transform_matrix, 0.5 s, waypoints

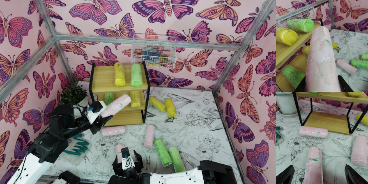R 142 58 142, 86 30 -41, 35 -93 5, 84. L 244 144 348, 69 -68 -26, -72 -64 -25, 42. Camera -102 2 882, 67 3 -75, 7 -100 3
right matrix: 0.370 0.355 0.859 0.142 0.189 -0.934 0.304 0.058 0.910 0.049 -0.412 0.142; gripper: 0.084
left matrix: -0.002 -0.724 0.689 0.244 -0.357 -0.644 -0.677 0.144 0.934 -0.247 -0.257 0.348; gripper: 0.042

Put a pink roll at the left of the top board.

right matrix: 0.327 0.375 0.867 0.104 0.158 -0.927 0.341 0.058 0.932 0.025 -0.363 0.088
left matrix: 0.213 -0.394 0.894 0.274 -0.194 -0.914 -0.357 0.154 0.958 -0.097 -0.271 0.425; gripper: 0.024
